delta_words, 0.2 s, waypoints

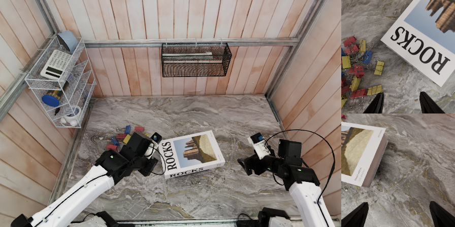R 323 734 373, -36 69 63, 88 3 48, 88. L -90 712 350, 27 83 49, 78 11 -61, 49. Camera 886, 0 77 64, 100 1 0

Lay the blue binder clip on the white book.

R right 23 down 3 away 2 tipnear 2 cw 7 tipright 2 open 1 L left 32 down 11 away 14 tipnear 6 cw 5 tipleft 5 close 1
